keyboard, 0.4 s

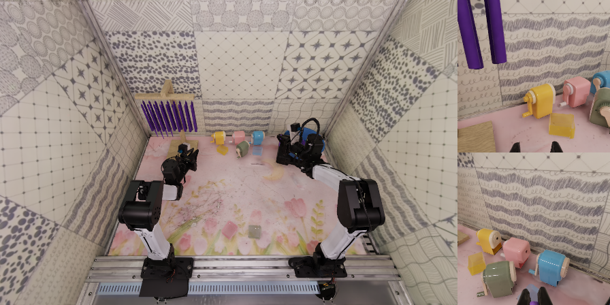R 249 649 630, -55 15 82, 84 4 55, 8. L -168 705 587, 39 2 92, 92 0 -39, 22. Camera 881, 0 77 63, 100 0 0

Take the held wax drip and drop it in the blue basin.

R> d100 f2 w34 k3 e13 l2 x8 L> a82 f14 w50 q13
